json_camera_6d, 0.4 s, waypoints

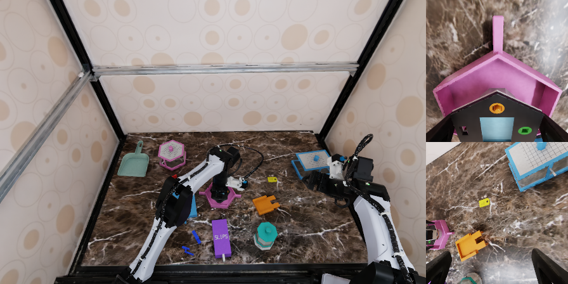R 388 157 812, -21 7 97, 92 36 18, 93. L 31 222 971, 0 68 73, -8 73 -68, 91. Camera 907, -1 -67 -74
{"right": {"position": [0.388, 0.157, 0.812], "rotation": [0.338, -0.931, 0.140, 0.916, 0.359, 0.176], "gripper": 0.093}, "left": {"position": [0.031, 0.222, 0.971], "rotation": [0.997, 0.062, -0.053, -0.082, 0.730, -0.678], "gripper": 0.091}}

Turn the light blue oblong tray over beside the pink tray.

{"right": {"position": [0.388, 0.157, 0.812], "rotation": [0.338, -0.931, 0.139, 0.917, 0.359, 0.174], "gripper": 0.094}, "left": {"position": [0.028, 0.193, 0.937], "rotation": [0.999, 0.023, -0.024, -0.033, 0.737, -0.675], "gripper": 0.091}}
